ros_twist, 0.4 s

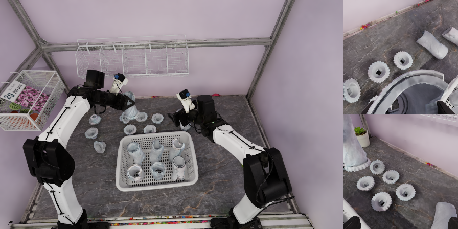R 443 -86 237, 67 64 -37, 67 -74 -7, 88. L 487 143 254, 47 -58 -67, -60 -76 23, 55. Camera -116 -50 876, 64 -1 -77, -3 -100 -1

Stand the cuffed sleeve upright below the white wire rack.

right_twist: {linear: {x: -0.002, y: -0.094, z: -0.045}, angular: {x: -0.20, y: 0.28, z: -0.20}}
right_gripper: {position: 0.089}
left_twist: {linear: {x: 0.032, y: 0.104, z: -0.031}, angular: {x: 0.13, y: -0.16, z: 0.29}}
left_gripper: {position: 0.014}
